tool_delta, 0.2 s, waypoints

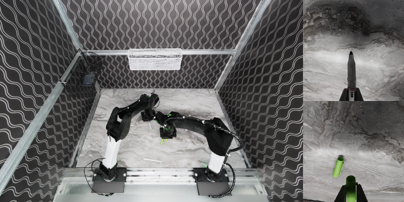R 98 832 354, -2 100 1, 100 2 4, 13. L -27 828 483, 0 100 -1, 97 0 25, 9. Camera 899, 0 77 63, 100 1 0

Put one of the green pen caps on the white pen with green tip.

R519502471512513452487 L499501500499500501491
